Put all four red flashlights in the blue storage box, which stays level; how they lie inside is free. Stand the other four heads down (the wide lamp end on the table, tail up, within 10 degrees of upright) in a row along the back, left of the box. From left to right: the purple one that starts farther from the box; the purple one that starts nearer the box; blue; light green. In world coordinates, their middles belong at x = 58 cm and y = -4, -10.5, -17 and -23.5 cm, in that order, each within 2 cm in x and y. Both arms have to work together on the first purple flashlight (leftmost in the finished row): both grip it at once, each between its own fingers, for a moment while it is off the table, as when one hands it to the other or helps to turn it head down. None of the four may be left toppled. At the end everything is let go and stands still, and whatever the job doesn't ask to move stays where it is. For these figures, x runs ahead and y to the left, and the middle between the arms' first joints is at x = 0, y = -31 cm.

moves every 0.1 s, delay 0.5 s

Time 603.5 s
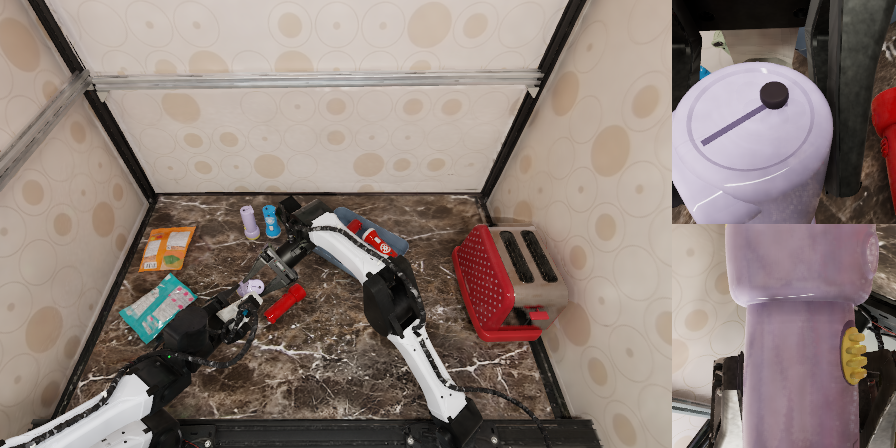C550 R449680349426536443565561455040 L446689351537533587561562451063

L503496507502500496500
L502499506502500496500
L502502505501500497500
L502504504
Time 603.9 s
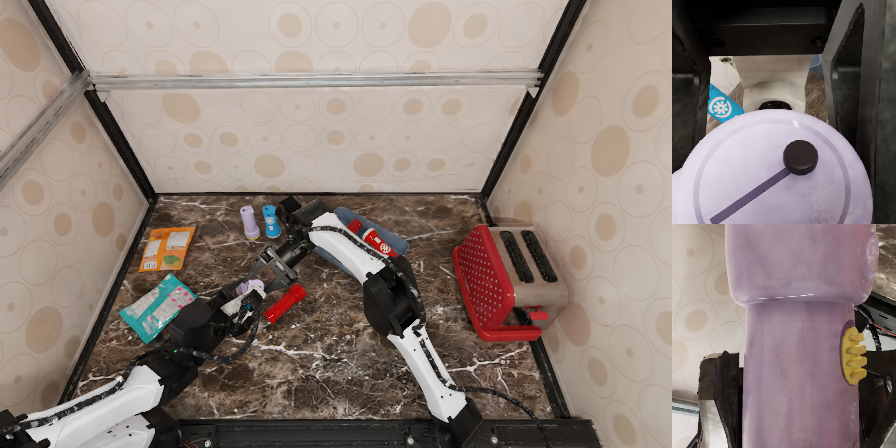C550 R449680349426536443565561455040 L448688354538529588563561453063

L501503503500500498485
L501499502500500497485
L500499502500500497491
hold
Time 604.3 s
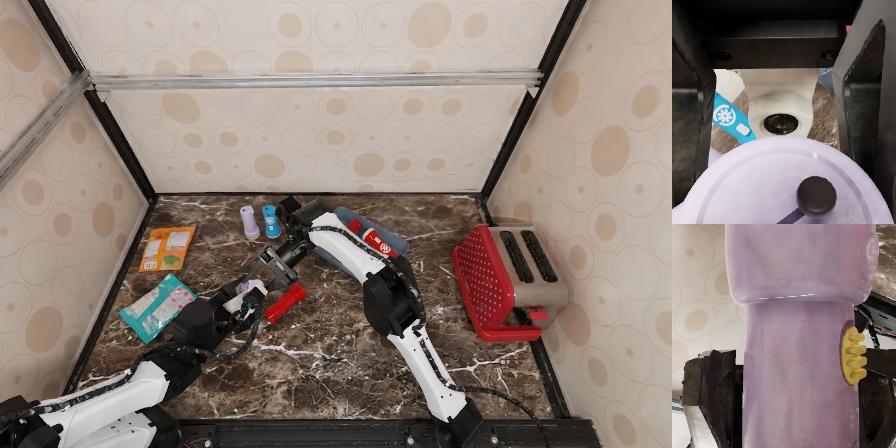C550 R449680349426536443565561455040 L449688356539526589564562454063

hold
hold
L501501500499500499474
L501500500500500499474
